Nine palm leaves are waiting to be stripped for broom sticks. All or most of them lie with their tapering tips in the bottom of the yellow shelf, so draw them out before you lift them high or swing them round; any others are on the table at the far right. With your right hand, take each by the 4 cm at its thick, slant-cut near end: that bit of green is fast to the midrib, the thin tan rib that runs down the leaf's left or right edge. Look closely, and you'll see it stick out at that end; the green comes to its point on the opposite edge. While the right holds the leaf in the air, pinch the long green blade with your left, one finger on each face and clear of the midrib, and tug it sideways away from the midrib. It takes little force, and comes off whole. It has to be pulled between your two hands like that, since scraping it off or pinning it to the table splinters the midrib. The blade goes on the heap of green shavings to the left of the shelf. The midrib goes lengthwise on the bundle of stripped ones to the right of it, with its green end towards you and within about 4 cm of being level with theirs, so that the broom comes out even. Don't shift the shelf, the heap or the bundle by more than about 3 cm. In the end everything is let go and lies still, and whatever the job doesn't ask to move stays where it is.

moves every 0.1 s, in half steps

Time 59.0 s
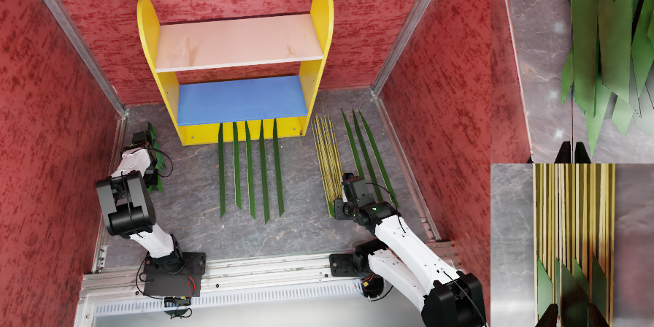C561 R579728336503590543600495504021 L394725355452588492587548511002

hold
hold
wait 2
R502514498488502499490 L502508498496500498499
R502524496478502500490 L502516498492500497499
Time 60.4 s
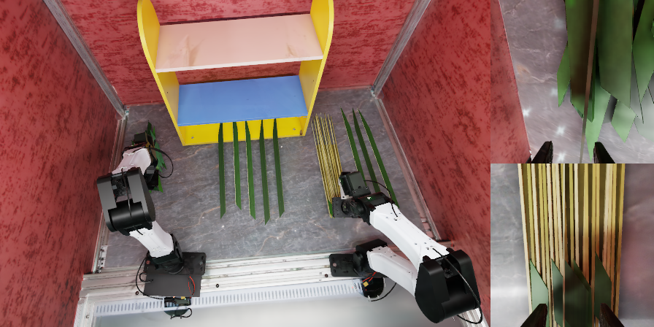C561 R579732336504595531600495503037 L393728355453587489587548509030

R498488498 L502474502
R498476496 L500440502
R501466494 L500414500
R503474490 L501426494
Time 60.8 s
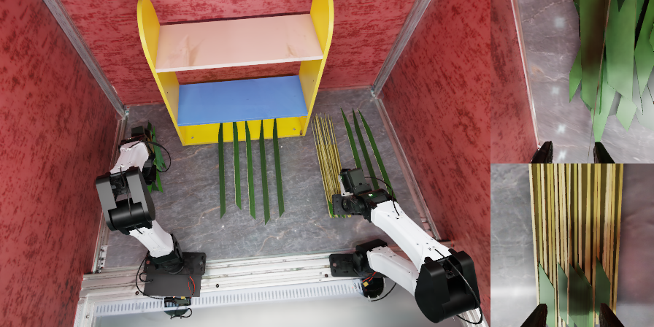C561 R579728337503595532600496504037 L393721357453587488587548509030

R479474488 L506452484
R453472485 L506478482
R431468487496502498500 L506490484
R429472491498508498500 L503492490
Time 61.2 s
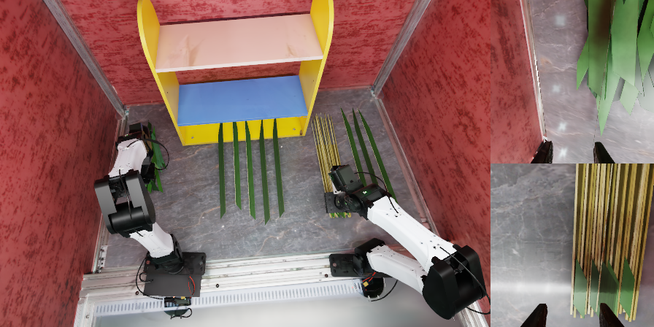C561 R569722337500595532599497511037 L393717355453587486587548508030

R435478490498514496500 L503492494
R461486492498516496500 L502492496
R458494496498518496500 L502492496
R450500495501516494500 L502492498
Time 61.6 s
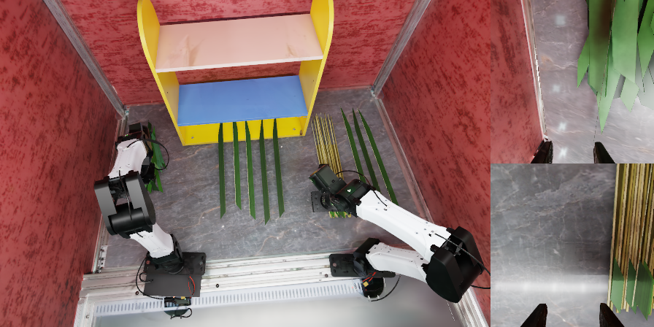C561 R558720337500595531599497510037 L393716355453587487587548509030

R432504495501512494500 L500496498
R450502497502512496500
R451504503504516498500
R443506505504514498500
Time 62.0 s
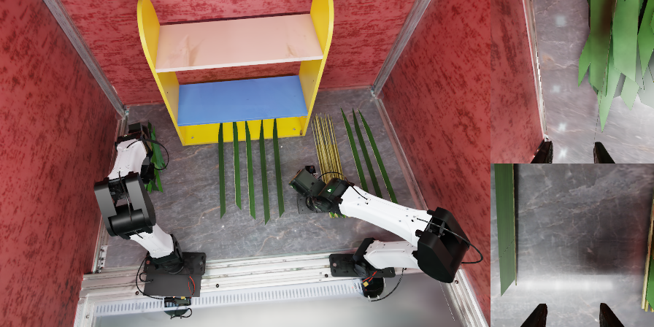C561 R549720336502595530599495509037 L393716355453587487587548509030

R427510505504512496500
R441508506504510498500
R455512506506512499500
R467516505506512499500
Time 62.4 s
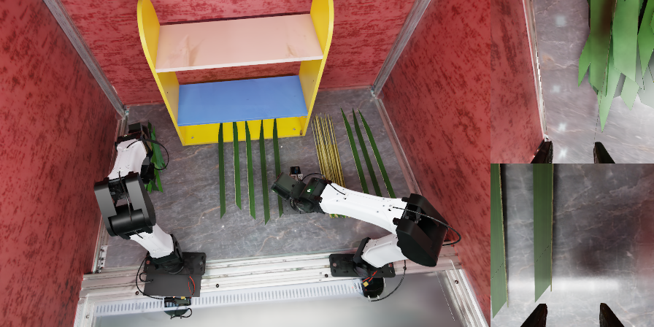C561 R537722336502595530600495509037 L393716355453587487587548509030

R470518503504508496500
R473518505504508496500
R479512506506508499500
R483510504506506499500
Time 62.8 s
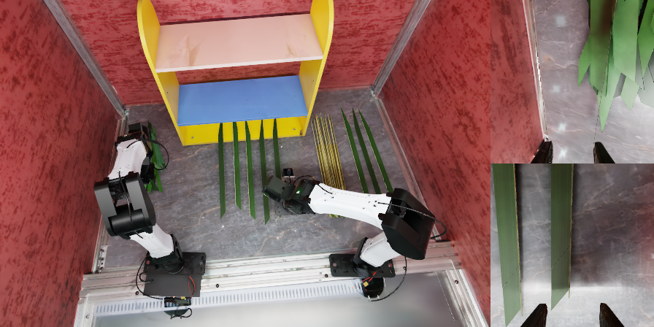C561 R531725336503595530600495507037 L393716355453587487587548509030

R488510503504506496500
R487510505504506496500
R487510505504506496500
R490510503504506496500
